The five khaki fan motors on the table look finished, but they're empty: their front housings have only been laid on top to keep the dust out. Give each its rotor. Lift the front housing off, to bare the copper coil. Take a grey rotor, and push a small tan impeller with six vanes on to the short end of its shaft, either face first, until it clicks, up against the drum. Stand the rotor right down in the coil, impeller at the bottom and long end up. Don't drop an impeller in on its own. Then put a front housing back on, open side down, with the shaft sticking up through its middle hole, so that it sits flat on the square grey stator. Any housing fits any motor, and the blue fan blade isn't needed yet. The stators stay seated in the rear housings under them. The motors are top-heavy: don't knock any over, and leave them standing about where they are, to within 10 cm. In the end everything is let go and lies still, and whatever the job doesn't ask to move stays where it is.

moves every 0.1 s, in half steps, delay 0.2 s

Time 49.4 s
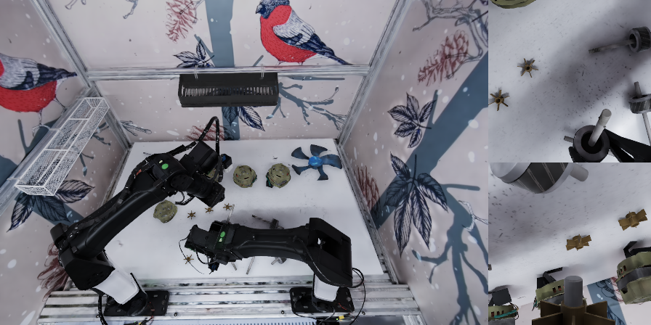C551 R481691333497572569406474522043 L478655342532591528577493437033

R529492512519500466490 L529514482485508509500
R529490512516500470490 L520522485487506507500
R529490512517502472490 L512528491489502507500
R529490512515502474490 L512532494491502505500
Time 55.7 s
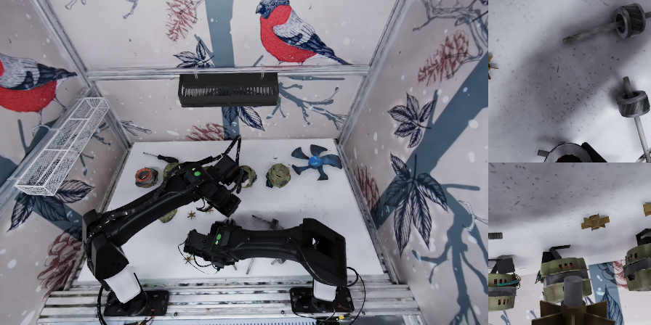C551 R484690334506565576403487519044 L488672340529594516574489434008

R501498498500502500521
R500500500500502500521
R500498500500500500520
hold
R501506498 L505492504
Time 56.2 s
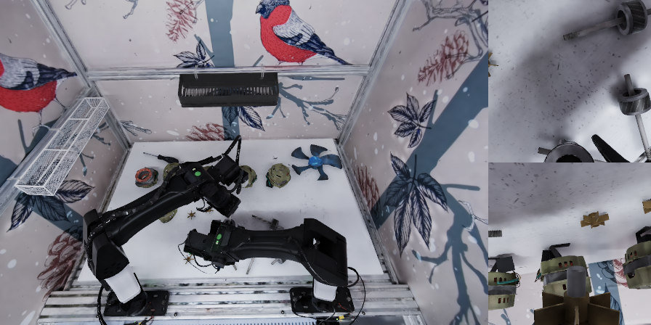C551 R484689334506564576403486519063 L487673340528595515574489434008

R501506498 L505490504
R501506498 L505492504
R501506498 L505492504
R499492482 L503496510
R497478465 L498500516502498497493
R494464449 L484502533505494497493
R496456443 L469504549510490497493
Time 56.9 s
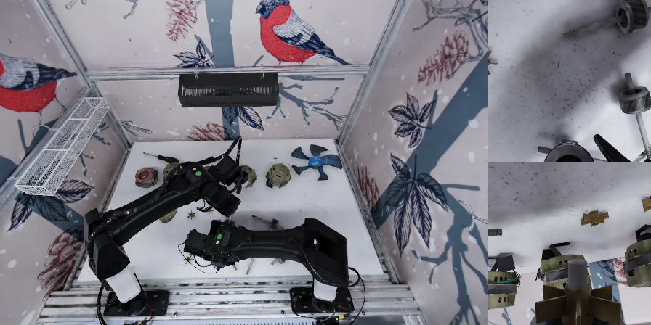C551 R484688334506564576403486519064 L487673340528595515574489434008

R504470462 L449502564512484497493
R512486481501504496500 L436500564514482498493
R514496496501506496500 L434494560516484500493
R508498499 L431480558520484498493
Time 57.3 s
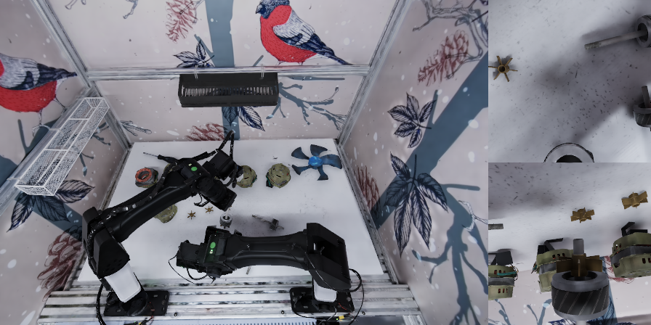C551 R482683326504565576403485518064 L483674347528594518578489439008

R504498498 L429474558521484496493
L424474560521482496493
L442478544517486498493
L444480542518486499493
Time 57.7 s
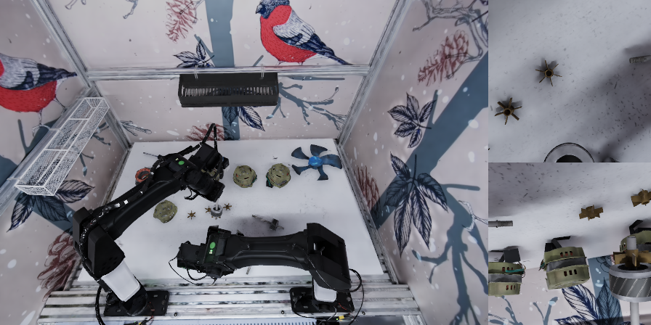C551 R484682326506565576403486520064 L472673356527593525584490447008

R496500499 L438482543518486499493
R497502498 L428480550520484498493
R498504499 L439478541518486499493
R498506499 L441476543520486498493
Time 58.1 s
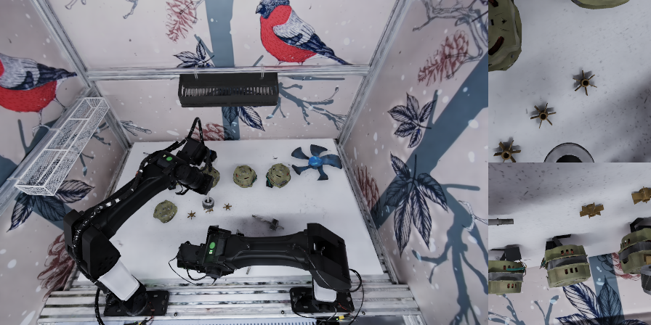C551 R484682326506564576403486520064 L463672363524592532589492454008

R500506500 L439476541521486499493
R500506500 L427476547521484499493
L439478539518486499493
L436476539520486498493
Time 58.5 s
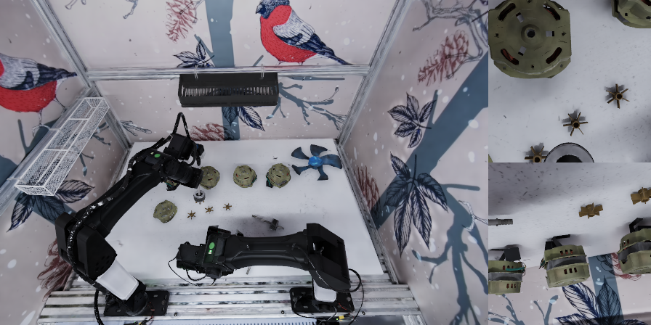C551 R483682326506564576403486520064 L454671369522590538592493462008

L435474538521486499493
L424472542521482499493
L440474534521486499493
L440472534521486499493
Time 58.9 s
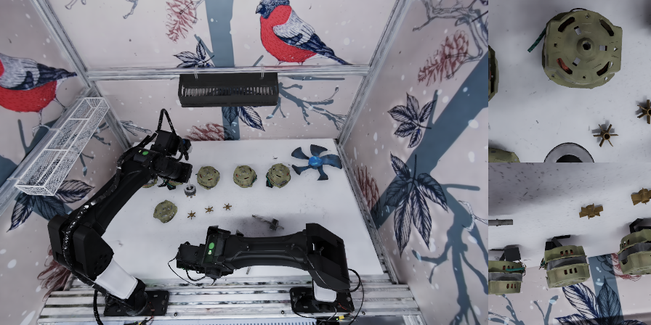C551 R483682326507564576403486520064 L443670375518588544596494471008

L436472533521486499493
L423468539524484499493
L437472532521486499493
L435470530523486500493
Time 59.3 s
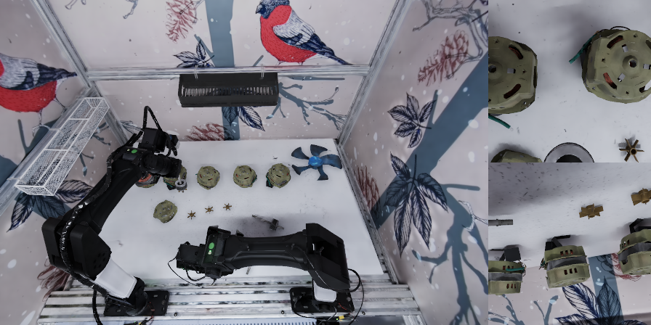C551 R483682326507564576403486520064 L433668380515586549598494480008

L435468530523486500493
L428466533524486499493
L413464536526482500493
L412464535527482501493
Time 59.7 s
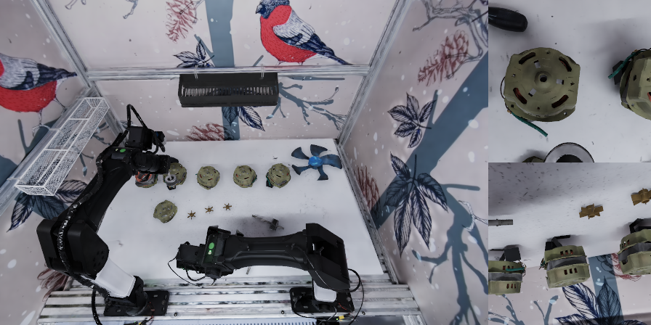C551 R483682326507564576403486520064 L422667384511583554599494489008

L436468529524486501493
L439466526523488500493
L436466526523488500493
L425464527524486501493
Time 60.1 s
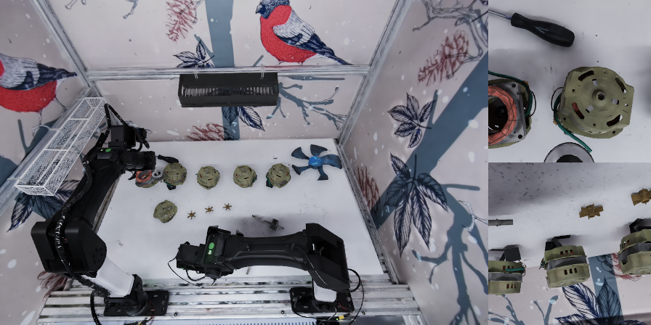C551 R483682326507564576403486520064 L409666387504580560600494500008

L417462531526484503493
L421464532526484503493
L431466532524488501493
L450470532522492502493
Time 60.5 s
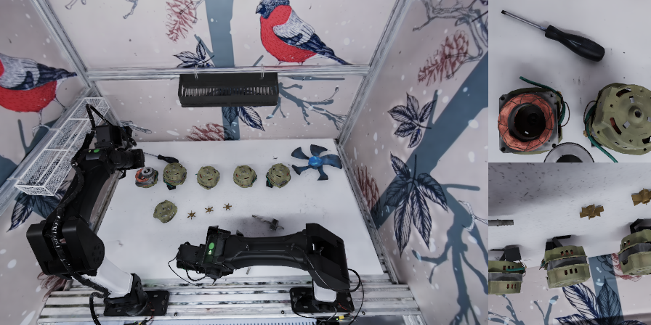C551 R484682326507564576403486520064 L397664389499577564599493510008

L458474531520494503493
L462478531519494502493
L465476531520494503493
L471476528518496504493
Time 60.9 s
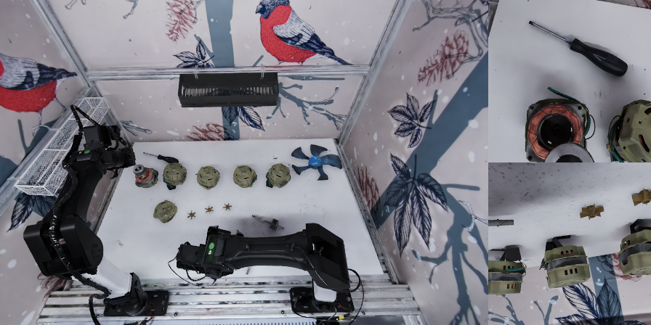C551 R484682326507564576403487520064 L389663390496575566598492516008

L476480527518496504493
L481486528518498504493
L481488528516498502493
L483496525515498504493
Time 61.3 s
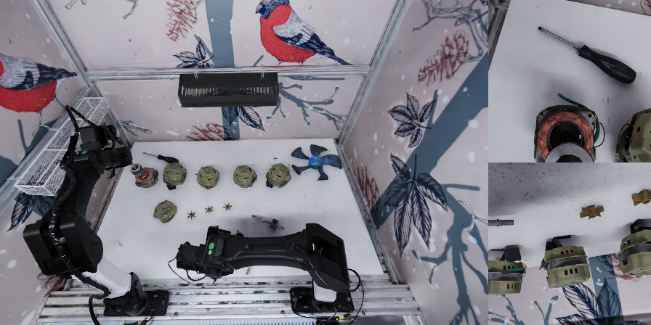C551 R484682326507564576403487520064 L386663391494573568598492518008

L488504521513498503493
L491504518513498503493
L492504517510498503493
L494498518510500503493
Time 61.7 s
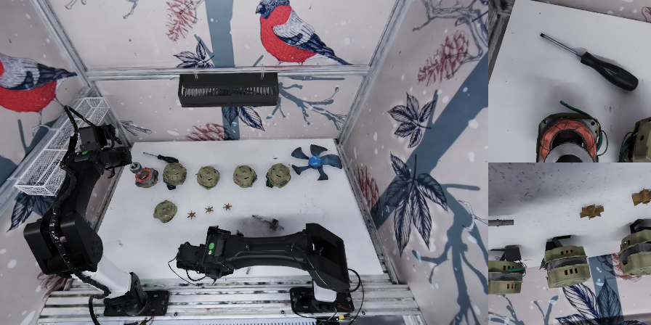C551 R484682326507564576403487520064 L385663393494572569598492518008

L494492518513500503493
L494494518512500504493
L492494517510498503493
L493494515510498503493
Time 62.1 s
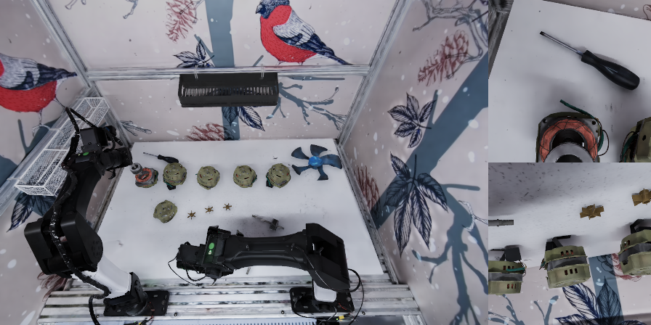C551 R484682326507564576403487520064 L385664393494572569598492518008

L493494515510498503493
L493494515510500503493
L494492511509500502493
L495490509506500502493
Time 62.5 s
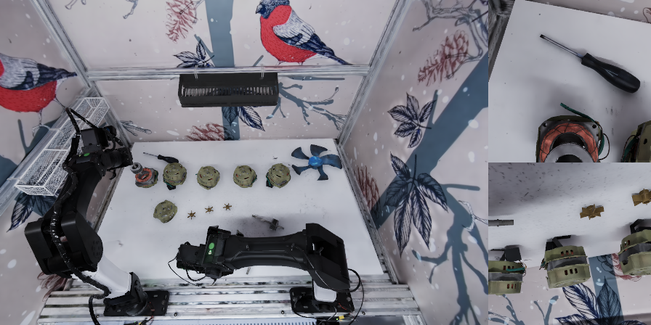C551 R484682326507564576403487520064 L385665394493571570598492518008

L496492505
L497496500
L497496500
hold
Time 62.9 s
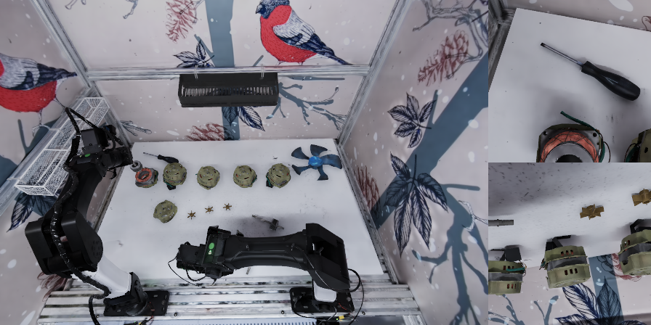C551 R484682326507564576403487520064 L384664395493569572598492517008

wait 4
L503500500
L503504500
L506508499
L507514498
L508516496
L510522497
L510524497
L507516498
L506516499
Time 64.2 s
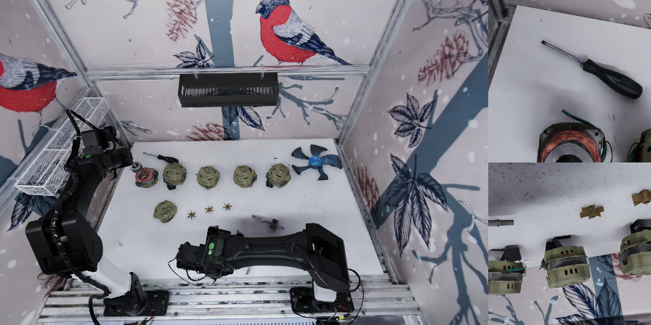C551 R484682326507564576403487520064 L384666395493569572598492518008

L504516501
L504516501
L506518499
L506520499
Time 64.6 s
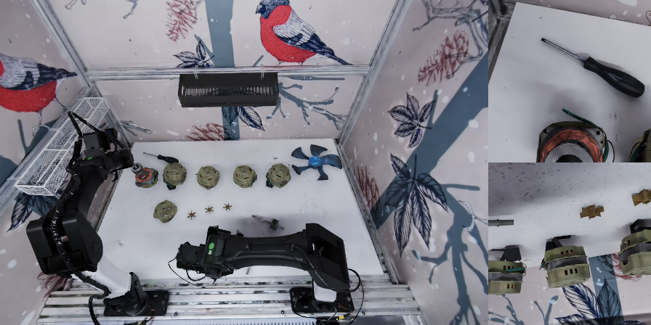C551 R484682326507564576403487520064 L384668395493569572598492518008

L506520499
L507520501
L506522502
L506520502
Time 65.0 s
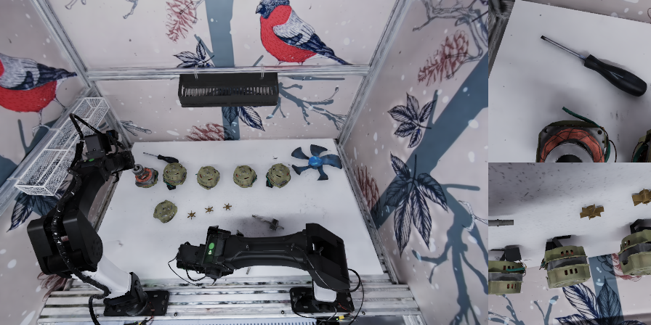C551 R484682326507564576403487520064 L384670395493569572598492518008

L507524501
L507526501
L507524501
L507524501
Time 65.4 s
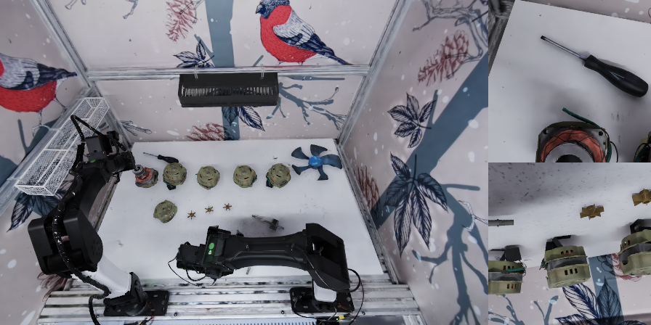C551 R484682326507564576403487520064 L384671395493569572598492518008

L507522501
L507520501
L507518501
L506514499
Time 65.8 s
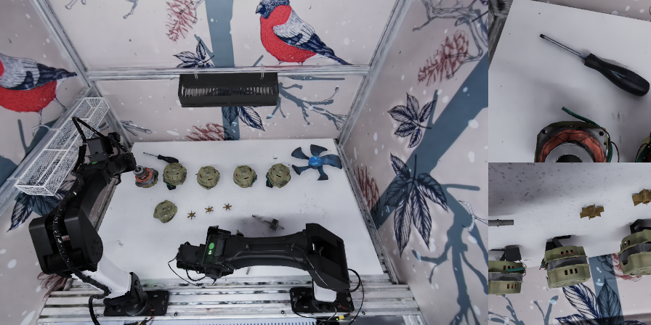C551 R484682326507564576403487520064 L384673395493568573598492517008

L506514499
L506514499
L506512499
L503508500
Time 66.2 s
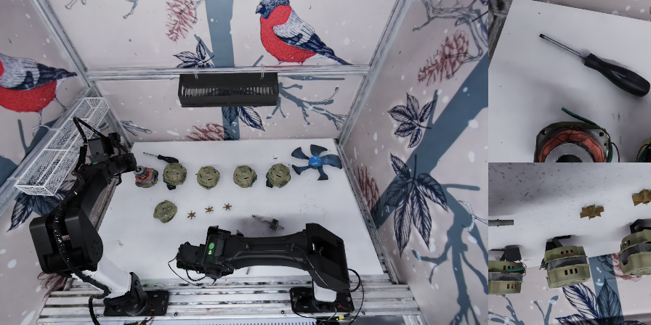C551 R484682326507564576403487520064 L384673395492568573598492518008

hold
hold
hold
hold
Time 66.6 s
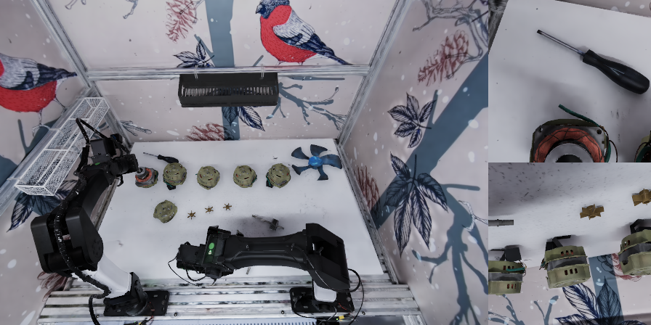C551 R484682326507564576403487520064 L385675395493569572598492518008

hold
L501506498
L500510500
L502514501
L502516501
L500514503
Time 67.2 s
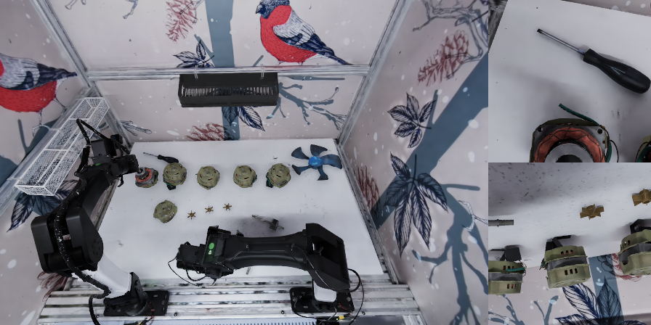C551 R484682326507564576403487520064 L385676395493569572598492518008

L502514504
L502512507
L502512504
L502514504
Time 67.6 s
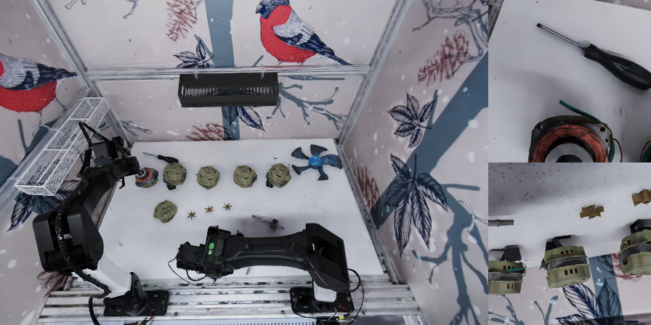C551 R484682326507564576403487520064 L385679395493569572598492518008

L502514504
L503514505
L503514502
L503512502
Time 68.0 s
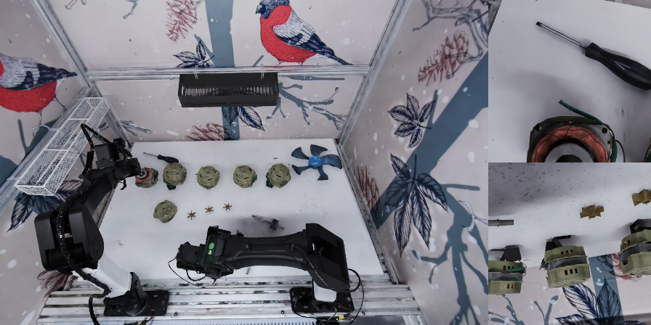C551 R484682326507564576403487520064 L385681396492569572598492518008

L502508501
L502504501
hold
hold
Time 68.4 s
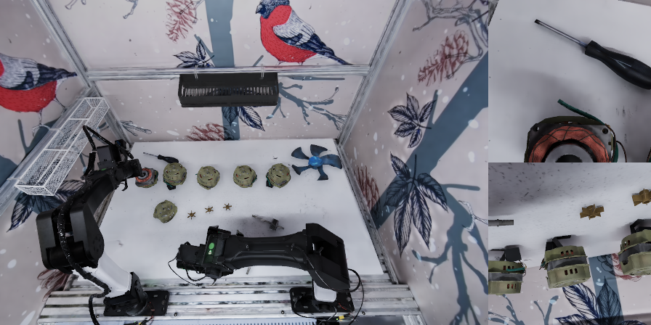C551 R484682326507564576403487520064 L385683396493569572598492518008

hold
R500500500499504502500 L502502501500500500525
R500502500498508506500 L500502500500500500525
R499504502496518512500 L501502498500500500518
R499504502494526518500 L502512491
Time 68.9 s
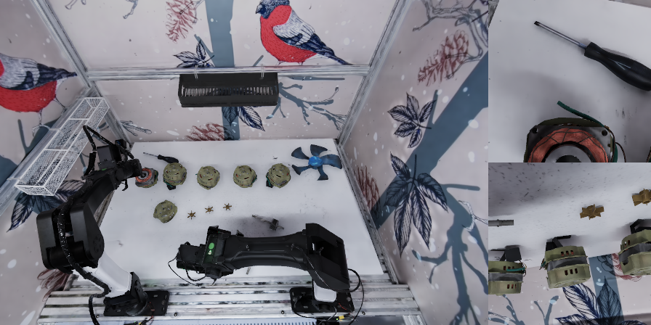C551 R484683326507564576403486520064 L385682397492567573598492518022

R499506502492536527500 L501506483492500497500
R500506497491540531500 L499498479492500497500
R502508497488546534500 L499478469493498499500
R502508497488548534500 L499454459494498498500
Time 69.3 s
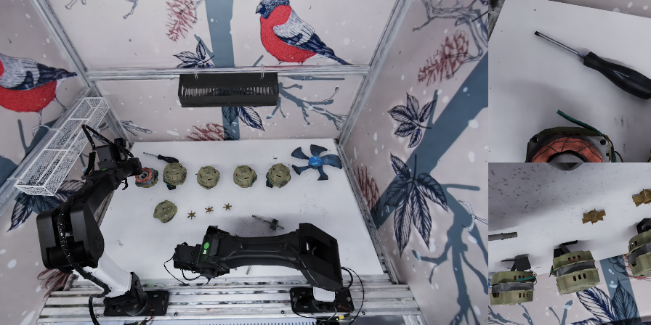C551 R482684325510566574407479531064 L385681397492566575598492517031

R504510495488548534500 L517442450494494501540
R504510495488550534500 L535440446496488502540
R504510495488546531500 L554464448492478504540
R504508495488544531500 L571490449486472504523
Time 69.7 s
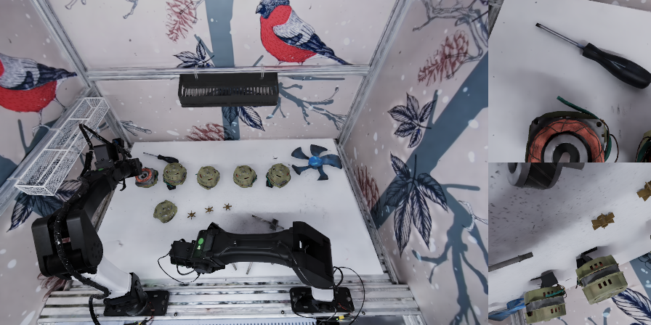C551 R482686325514571569420467551064 L387677393491568573598492519060

R504506495489538527500 L561516449482466504513
R502506494490536525500 L553532452479458504500
R498506496490536525500 L549534457479452507500
R498506496491534524500 L543530465481452508500
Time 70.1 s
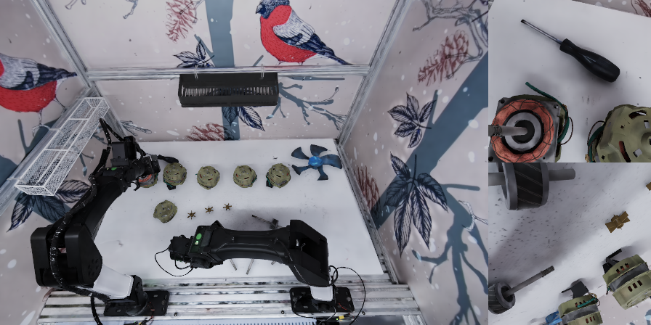C551 R482688325517576563437459566064 L402672389485569571596494526092

R498506496491534524500 L545528485481452511500
R498506496490536525500 L541526499481450511500
R495504496490534525500 L536522503483450512500
R495504496490534525500 L535522507483452512500
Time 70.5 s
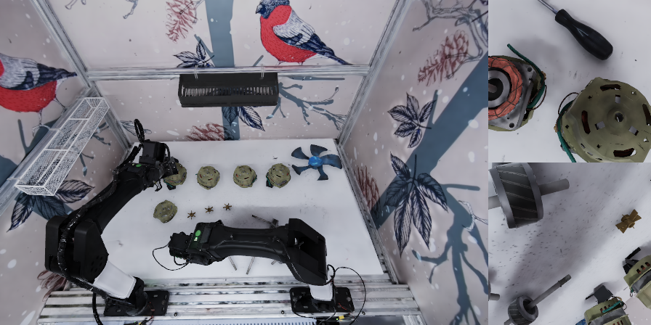C551 R482689324517580558452456576064 L415676388473573563591497542092

R495506496490536525500 L531522509482452514500
R495506496491534524500 L525522510480456515500
R492506497490538528500 L514522501480462515500
R490508497490542533500 L505520491479466517500
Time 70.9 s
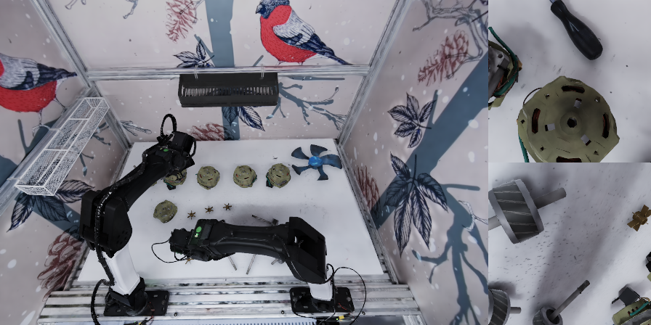C551 R482691324517584552469454583064 L427679395462575554581500558092

R490504497492534527500 L488514480480476515500
R487504497492536529500 L478508473483484515500
R485506496492538532500 L472508465483490515500
R485508496490544538500 L474504472486492514500
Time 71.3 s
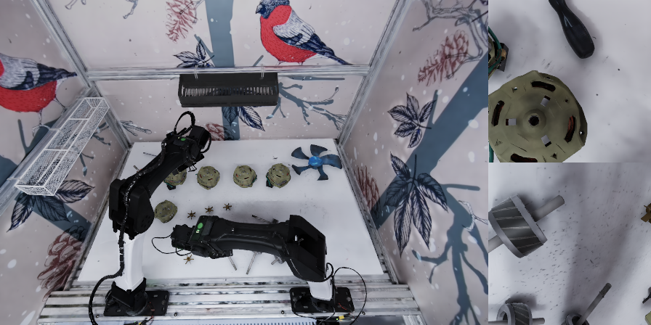C551 R482692324517587547488455588064 L432681400455576546573502568092

R487508497489548540500 L477502477487494513500
R490506497489550540500 L479502481490496513500
R485500496489550543500 L482506484490498510500
R485496496491550544500 L486508486491498508500
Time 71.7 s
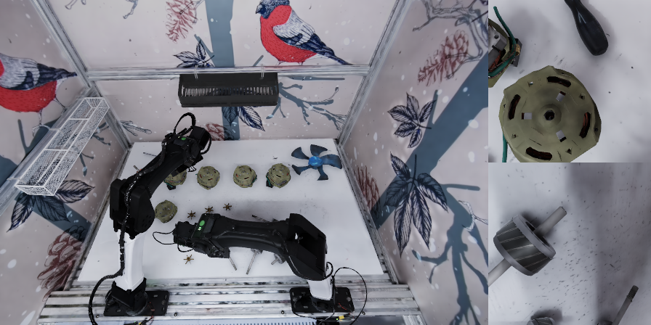C551 R481695323514590540511458590064 L431681398452577543571505570092

R484492495491550547500 L492508491493500505500
R482488496493550548500 L497506495
R480488497493550548500
R478488498493550548500
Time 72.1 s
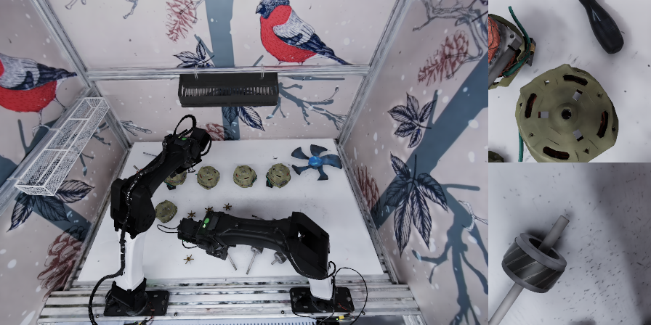C551 R481698323510594534537465586064 L429682396449576540570511570092

R477490500491550547500
R477490500491550547500
R474488500492550549500
R474486500493548548500
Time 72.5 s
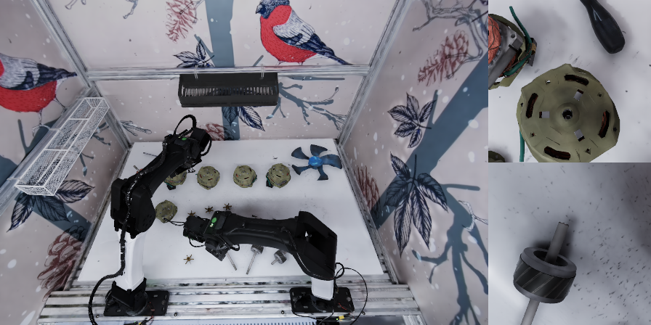C551 R481700322502596529561476576064 L429682396449576539570511570092

R473482502494544543500
R473480505496536538500
R475480506497528533500
R479478507499520527500
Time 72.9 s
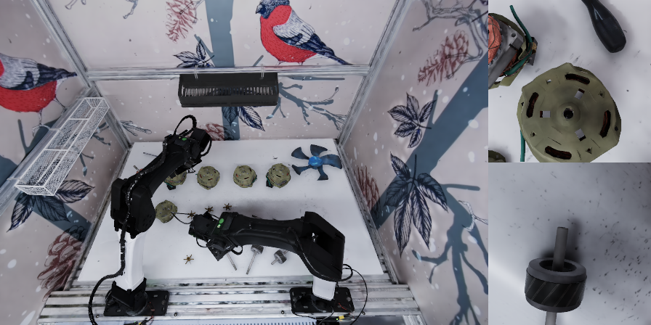C551 R480702321494596527578488561064 L429682395448576539570511570092

R482474506501512521500
R482472506501508518500
R485474506500506516500
R486474504502504514500
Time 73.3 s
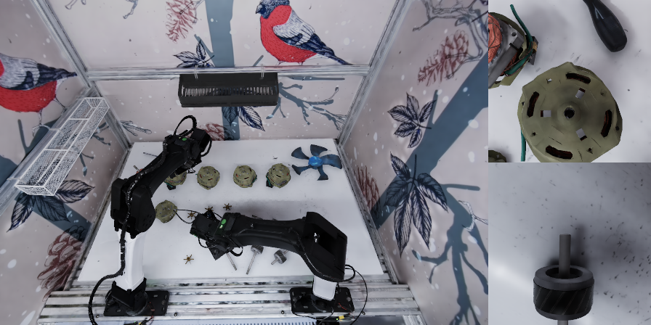C551 R479703321490596526584494554064 L429682395448576539570512570092

R488478506501502511500
R492486504501502508500
R496494502
hold
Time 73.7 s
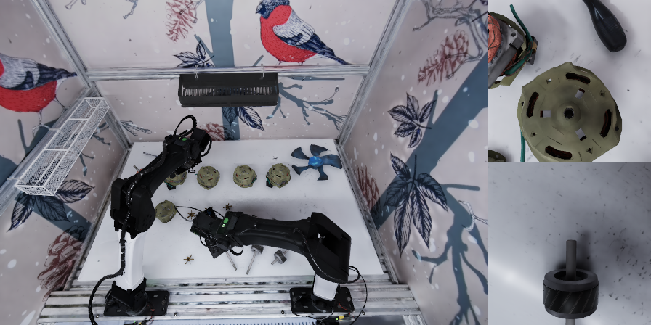C551 R478700322485595527585498553064 L429682395448576539570511570092

hold
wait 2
R501524498 L482508514502490501500
R504548495 L463518527503480502500
R504544495 L466518527504482501500
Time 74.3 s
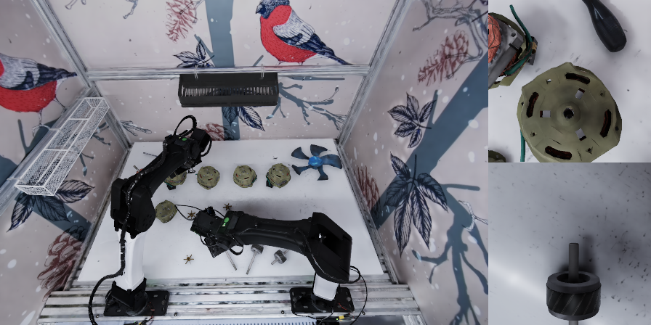C551 R477700322484595527585500552064 L429682395448576539570512570092

R500548500 L461528527503480502500
R491546508 L465534521500480503500
R492554507 L473534522502482504500
R495552506 L478530518502484504500
